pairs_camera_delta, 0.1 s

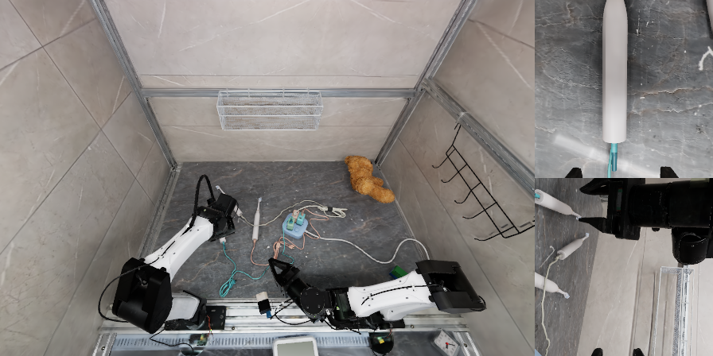R 18 270 680, -65 -48 59, -11 -71 -70, 17. L -182 209 853, -13 36 92, 92 -30 24, 45. Camera 886, 1 -65 -76

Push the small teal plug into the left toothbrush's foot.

R: position x=+0 y=+0 z=+0 rotation rx=+0.0 ry=+0.0 rz=-0.1 grip=-1 | L: position x=-3 y=+8 z=-1 rotation rx=-0.9 ry=-0.6 rz=+0.4 grip=+1
